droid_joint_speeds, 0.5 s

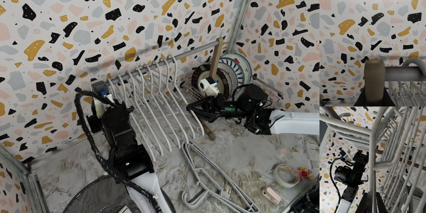R joints 25 104 72 42 -35 82, 434 5 343, 49 86 15, 30 0 -95, 12. L joints -7 105 99 4 -3 0, 568 250 416, 100 -7 -1, -7 -100 -1, 17. Camera 134 338 870, 52 -37 -77, -56 -83 1

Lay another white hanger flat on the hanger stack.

[0.00, 0.00, 0.00, 0.00, 0.00, 0.00, 1.00, 0.00, 0.00, 0.00, 0.00, 0.00, 0.00, 1.00]
